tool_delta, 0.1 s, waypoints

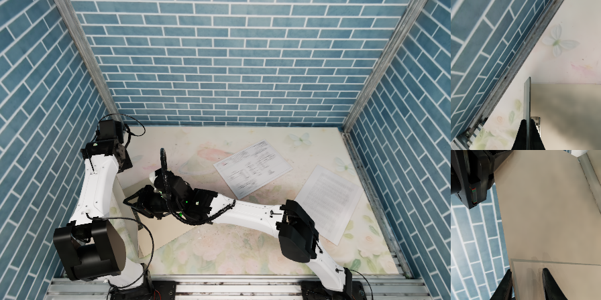R -275 668 332, -94 33 12, 33 94 -3, 29. L -379 681 473, -44 82 36, 81 20 55, 4. Camera 896, 1 78 63, 100 -1 0

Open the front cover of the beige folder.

R536525460500501503494 L503501499499502497496
